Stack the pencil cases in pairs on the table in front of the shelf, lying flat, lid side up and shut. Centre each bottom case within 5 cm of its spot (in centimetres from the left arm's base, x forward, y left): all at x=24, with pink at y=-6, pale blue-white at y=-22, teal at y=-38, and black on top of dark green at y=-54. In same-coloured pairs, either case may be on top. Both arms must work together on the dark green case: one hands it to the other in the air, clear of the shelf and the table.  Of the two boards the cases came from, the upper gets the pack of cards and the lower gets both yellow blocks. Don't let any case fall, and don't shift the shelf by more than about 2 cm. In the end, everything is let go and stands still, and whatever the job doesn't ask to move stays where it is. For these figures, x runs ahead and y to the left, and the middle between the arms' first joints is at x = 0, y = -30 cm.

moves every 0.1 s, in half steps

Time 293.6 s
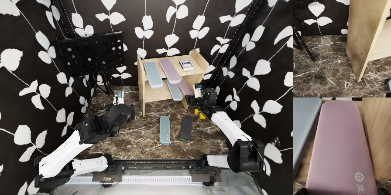C551 R579663397477547585597501525074 L470625345503544590600500496088

R500470466490508501490
R499458454494510502490
R484448437498510502490
R473442426500512500490
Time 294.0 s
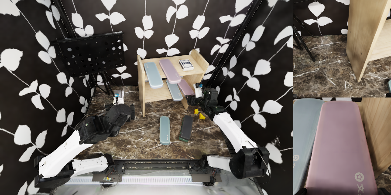C551 R577657390480549585597501523074 L470625345503544590600500496088

R452454412500510500490
R442466406500510500490
R437482399500510502490
R435496399498510500490
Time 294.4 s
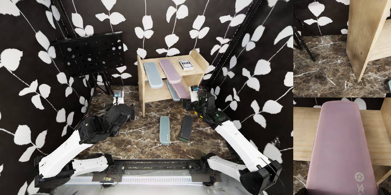C551 R562648375476545586596501526074 L470625345503544590600500496088

R437516401498508500490
R438530406498508500490
R440538410498506502490
R438534412502506504490
